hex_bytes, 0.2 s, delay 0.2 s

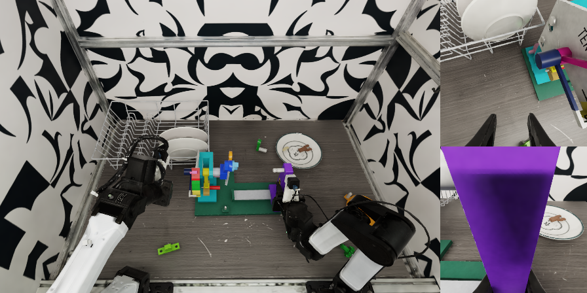R 233 784 456, -4 17 98, 100 0 4, 26. L -163 675 386, 16 77 62, 97 0 -25, 33. Camera 887, 1 78 63, 100 -1 0

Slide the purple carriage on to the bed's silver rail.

8047BA7FE807803808E06800800800800800800A21
